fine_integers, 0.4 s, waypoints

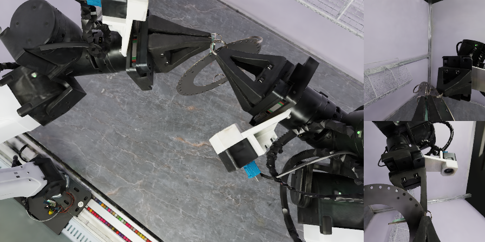R 339 59 462, -2 99 12, 12 -12 99, 2. L 343 102 458, 58 -79 21, -81 -59 1, 2. Camera 169 7 769, 22 16 -96, 58 -81 0
33864,5892,46174,-982,-20142,-22776,159,34260,10219,45797,14551,-7326,17859,201

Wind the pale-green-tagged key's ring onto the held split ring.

34011,6026,45676,-1054,-20194,-22530,0,33323,10588,48082,13574,-7434,18809,0
